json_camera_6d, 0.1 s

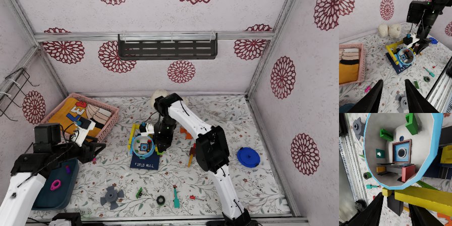R -36 151 886, -25 82 51, 9 -51 86, 47. L -272 116 742, 56 -9 83, 79 38 -49, 45. Camera 900, 0 -65 -76
{"right": {"position": [-0.036, 0.151, 0.886], "rotation": [-0.964, -0.260, -0.057, 0.085, -0.507, 0.858], "gripper": 0.047}, "left": {"position": [-0.272, 0.116, 0.742], "rotation": [0.269, -0.921, -0.283, 0.787, 0.379, -0.487], "gripper": 0.045}}

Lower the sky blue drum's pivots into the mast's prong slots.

{"right": {"position": [-0.035, 0.152, 0.886], "rotation": [-0.965, -0.259, -0.043, 0.096, -0.500, 0.860], "gripper": 0.048}, "left": {"position": [-0.272, 0.116, 0.742], "rotation": [0.269, -0.921, -0.283, 0.787, 0.379, -0.487], "gripper": 0.045}}
